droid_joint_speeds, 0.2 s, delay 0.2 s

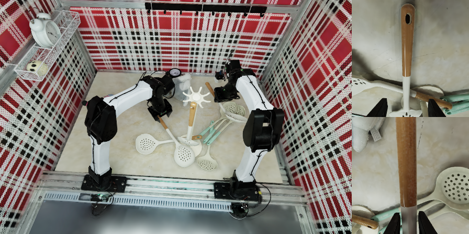R joints 8 106 97 -64 -11 -10, 409 -221 165, 26 22 -94, 32 -94 -13, 20. L joints -36 113 98 -70 7 -72, 314 54 115, 1 -15 -99, 57 -81 13, 50. Camera -196 -35 885, 56 3 -83, 6 -100 1

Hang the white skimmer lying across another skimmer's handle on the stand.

[0.00, 0.00, 0.00, 0.00, 0.00, 0.00, 1.00, 0.06, 0.23, -0.02, 0.17, -0.02, 0.09, 0.48]
